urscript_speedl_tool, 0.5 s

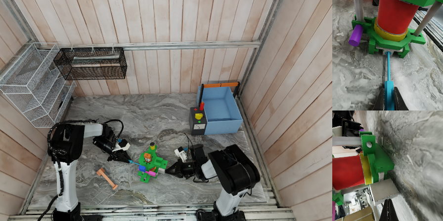R -17 874 327, -90 42 4, 42 91 -2, 0. L -222 884 392, 79 47 -39, -30 -25 -92, 12. Camera 903, -2 78 63, 100 3 0

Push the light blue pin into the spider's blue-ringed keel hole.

speedl(in_tool([0.000, 0.000, 0.000, 0.00, 0.00, 0.00]), a=5) # right
rq_move(255) # right
speedl(in_tool([0.005, -0.001, 0.012, 0.00, 0.00, 0.00]), a=5) # left
rq_move(255) # left
